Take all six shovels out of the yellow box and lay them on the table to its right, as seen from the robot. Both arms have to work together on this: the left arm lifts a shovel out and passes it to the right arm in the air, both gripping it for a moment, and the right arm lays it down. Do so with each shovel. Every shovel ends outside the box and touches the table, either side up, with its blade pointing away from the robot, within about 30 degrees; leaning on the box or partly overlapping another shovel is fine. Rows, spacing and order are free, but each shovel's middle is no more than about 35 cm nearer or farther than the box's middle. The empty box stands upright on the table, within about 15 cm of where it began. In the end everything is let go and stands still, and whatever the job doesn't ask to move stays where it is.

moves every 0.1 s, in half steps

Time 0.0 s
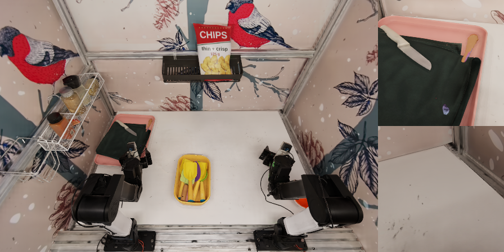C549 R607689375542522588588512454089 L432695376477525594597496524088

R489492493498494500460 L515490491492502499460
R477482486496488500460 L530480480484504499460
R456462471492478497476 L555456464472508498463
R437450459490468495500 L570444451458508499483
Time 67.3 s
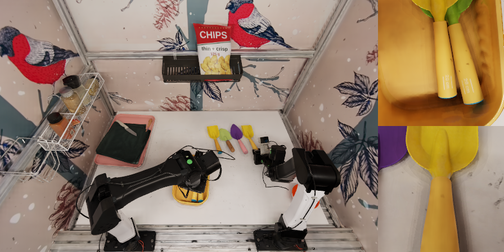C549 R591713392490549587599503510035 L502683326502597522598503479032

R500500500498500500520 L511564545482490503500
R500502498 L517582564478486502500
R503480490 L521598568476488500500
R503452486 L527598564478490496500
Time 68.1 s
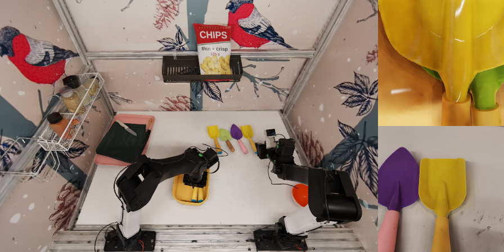C549 R590689388489543590599501511045 L504712338494600506599507489032

R431482406486498501500 L515544513501502490500
R439516413482500503500 L513532513501500492500
R478526444484506501500 L515516511501500492500
R497524466488510501500 L515508511501500492500
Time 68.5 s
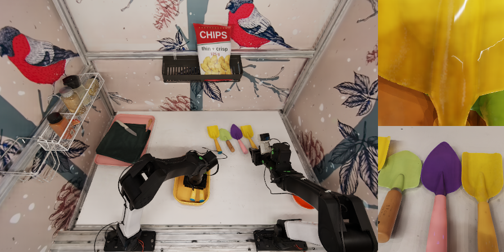C549 R579687378485546588599502516045 L504717339494600506599507488032

R507518483492510501500 L511502509501500492500
R505512486494508502500 L511502509501500492500
R503508488496504502500 L511502507501500492500
R501506488 L511502507501500492500
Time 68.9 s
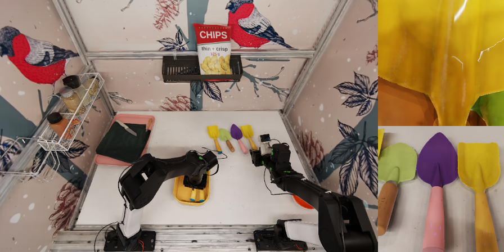C549 R580688377487548587599503513045 L504717339494600506599506488032

R501504490 L511502507501500492500
R498502494 L511502507500500494500
L511502507500500494500
L511502509502500494500
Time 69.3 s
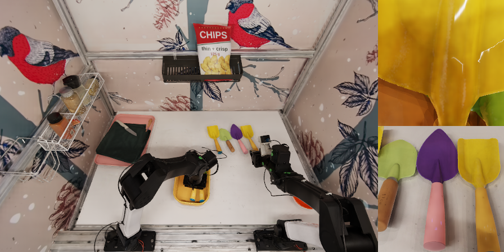C549 R580689376488549586599503512045 L504717339495600505599506488032

L511502509
L511502509
R485492485 L511502509502500494467
R470486470 L511502507502500494467
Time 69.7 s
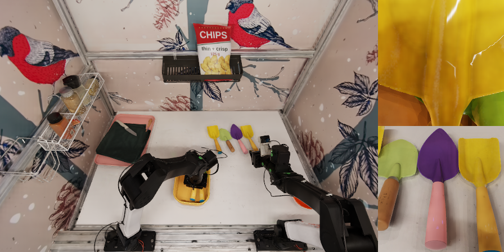C549 R579688374487549586599503513045 L505717339497600506599504488021

R441476439502498500500 L504502504500500498480
R424472420500498500500 L502502502500500498480
R417474403 L500480504500498498480
R422478400494506498500 L500458504500496500490
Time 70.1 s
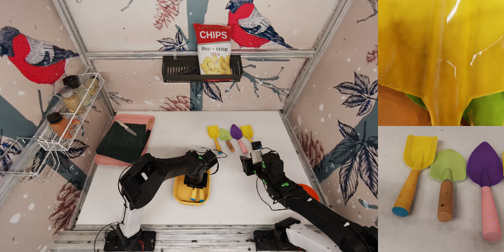C549 R561680361478544587597504522045 L505717340498600506599503488021

R428496400492510495500 L498416506500492500490
R431506402490514493500 L497374510500488500490
R435504411494518494500 L495362510502484500490
R434490417500522496500 L488366503500482500490
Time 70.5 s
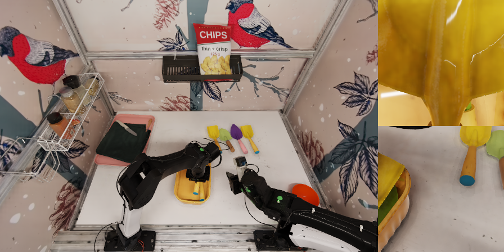C549 R543681342473548583595502530045 L509704343500600507600501492021

R430478424504524500500 L488396499498470502490
R428474426506524502500 L488426497496460506490
R427474428508524503500 L494442502495448508490
R427476430510522503500 L502454506493442508490
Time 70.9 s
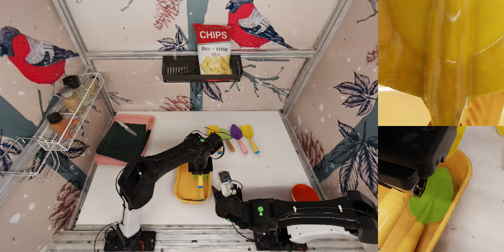C549 R528680328473549583595501530045 L511694345501600508600498506021

R446480448510520503500 L498466506493446510490
R465482463510518503500 L492472499493454510490
R493486489508516501500 L483476493495468512490
R504488502508512501500 L479480488495480510490
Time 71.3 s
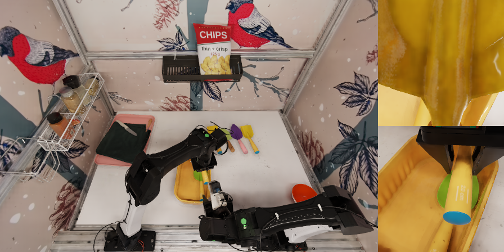C549 R518678318476547585597503526045 L514691348499600506596499528021

R509490509506510498500 L479482488497490510490
R507490509506508496500 L481484490497494510490
R505490508506506494500 L483484491499496508490
R501490508508504495500 L483484493499496508490
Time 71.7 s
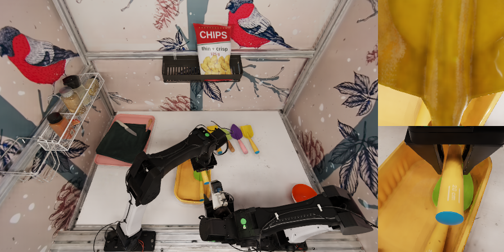C549 R519678318478547586597503523045 L513691347498600505595501531021

R500492506506504496500 L485486493500496506490
R502496504 L486488495
L492490497
L496492498
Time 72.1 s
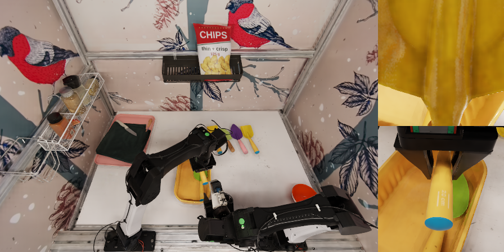C549 R519677319480545587598501522045 L511690347495600504594504533021

L500492500
L502494500
L502494502
L502494502
L502494502
L502494500
L502494500
L502496500
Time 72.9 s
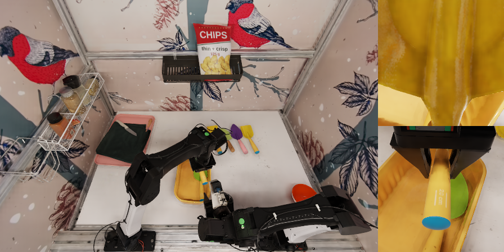C549 R519677319480545587598501522045 L511689347495600504594503533021

hold
hold
L502504502
hold
hold
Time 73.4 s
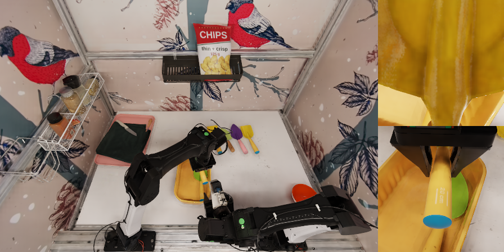C549 R519677319480545587598501522045 L511689347496600505594503533021

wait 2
R490506519500502500500
R485514539500506500500
R475524566500508500500
R469532584498508500500
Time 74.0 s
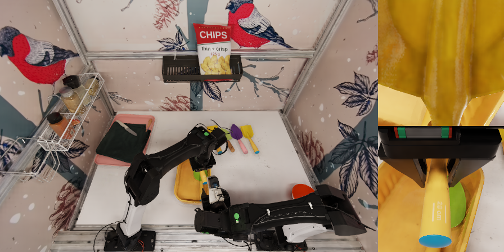C549 R518679326485544588599500517045 L511689347496600505594502533021

R468534578
R471534564
R475526542500492502500
R482524529500492502500
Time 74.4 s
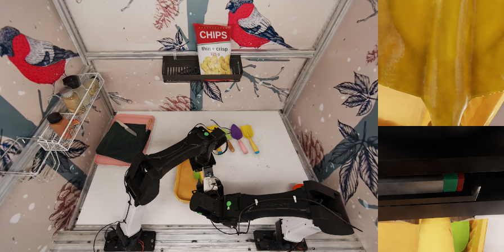C549 R514683336487544589599501514045 L511689347496600505594502533021

R489520515498492500500
R495516508498494500500
R500514502
R502516500
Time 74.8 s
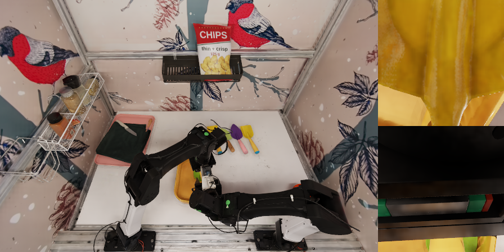C549 R513683337485544589599503515045 L511689347496600505594502533021

R506516500
R506518500
R506514502
R502506502
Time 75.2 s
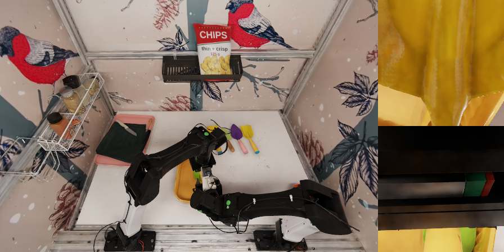C549 R513685337485545588599501516045 L511689347496600505594502533021

hold
hold
hold
hold
hold
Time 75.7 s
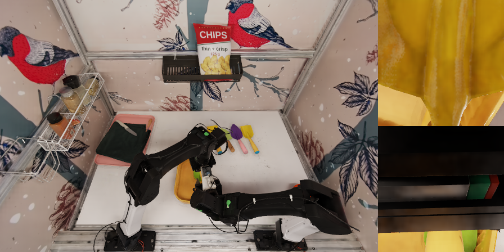C549 R513685337484545588599502517045 L511689347496600505594502533021

R502500500500500500460
R502500500500500500460
R500500500500500500475
R498500500500500500476
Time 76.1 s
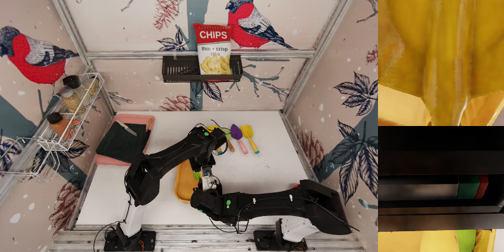C549 R513685338485545588599501517024 L511689347495600505595503532021

R498500500500500500476
R498500500500500500476
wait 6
L500500498500500500514
L500500500500500500513
L498500500500500502511
R500494500 L496500500
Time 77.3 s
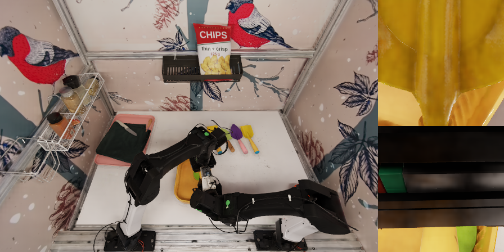C549 R513686337485546588599501517024 L512689347496600505595502532032

R500492500 L496500500
R500492500 L496498500
R502492500 L494474504504500502500
R502492502 L493450508506500502500
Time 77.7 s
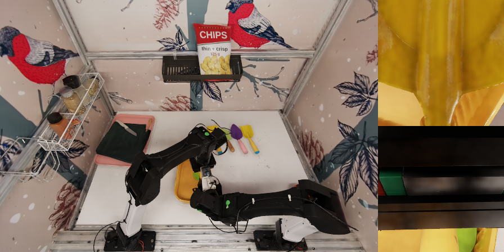C549 R513686337485546588599501517024 L512688347496600504595503532032

R524494500 L487428511510500503500
R546496498 L477418512512500505500
R590500505 L458444497508504507500
R621506515 L445468486506506506500
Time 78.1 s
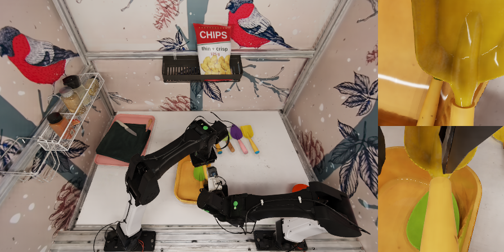C549 R522686337485545588599500516024 L511680348496600508595501532032

R631510544498502502490 L447490454510518497500
R621510564 L463492431517530487500
R609512575496496504490 L485494413526542474500
R599514574496490502490 L511494411533550464500
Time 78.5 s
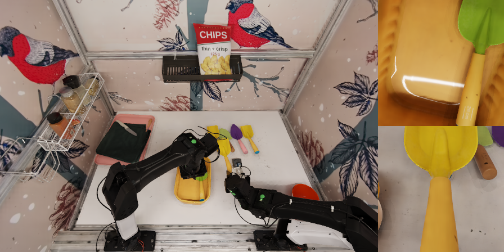C549 R545688347493547588600500508024 L501682336496600509597502524032

R589512573496486502490 L520498429531546466500
R582510575498482504490 L524496454529536468500
R578508576500478504490 L529488488522522476500
R576506578502476506490 L524486504515514483500
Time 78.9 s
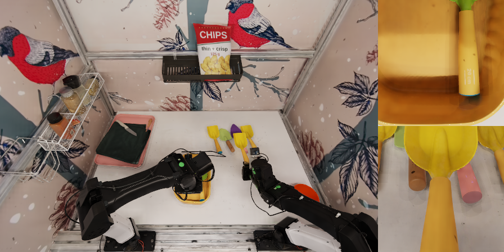C549 R570692362500552585600500500024 L501684323511598518599488503032

R572506580504474504490 L521484514513508487500
R572502584506474504490 L515486511511506491500
R571486594511474507490 L509486509509504493500
R574472604517476507490 L508488507508504495500
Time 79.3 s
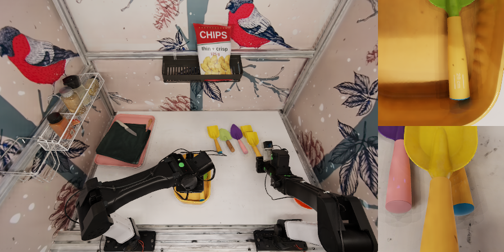C549 R590699373500559581600501499024 L503684324514597520599486502032

R574488604520476506490 L506488504508504495500
R573508598518476503490 L504490502506502496500
R564530585516476501490 L500494502
R554534576518478501490
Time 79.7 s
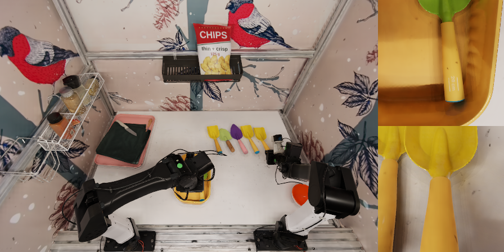C549 R606706386497559580600503502024 L503682325516596523599484500032

R531530561520480502490
R513526545520482502490
R496514532520486500490
R490514519516488501490
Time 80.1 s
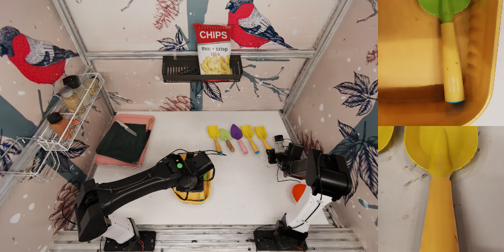C549 R610712392494555583600502506024 L503682325516596523599484500032

R489508509510490503490
R488506503506492504490
R488504499504492504490
R488504499504492504490
R488504499504494504490
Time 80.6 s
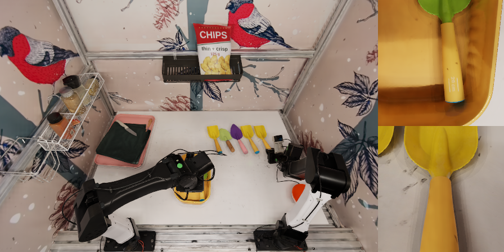C549 R610713392493553584600501507024 L503682325516596523599484500032

R488504499504494504490
R490504499504494504490
R492502497
R496502496
